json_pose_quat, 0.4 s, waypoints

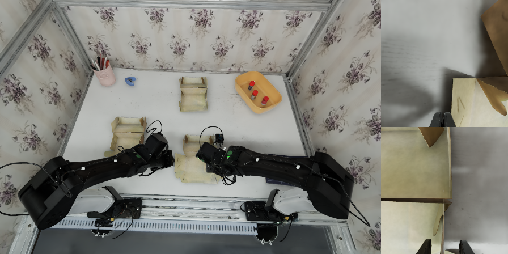R 178 -92 46, 38 3 -92, 0 -100 -3, 24. L 194 94 25, 31 -47 -83, 6 -86 51, 0. Camera -118 15 832, 51 0 -86, 2 -100 1
{"right": {"position": [0.178, -0.092, 0.046], "rotation": [0.016, -0.980, 0.003, -0.196], "gripper": 0.024}, "left": {"position": [0.194, 0.094, 0.025], "rotation": [0.257, 0.953, 0.071, 0.145], "gripper": 0.000}}

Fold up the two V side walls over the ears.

{"right": {"position": [0.179, -0.090, 0.043], "rotation": [0.023, -0.981, 0.000, -0.194], "gripper": 0.010}, "left": {"position": [0.191, 0.097, 0.018], "rotation": [0.247, 0.956, 0.074, 0.141]}}
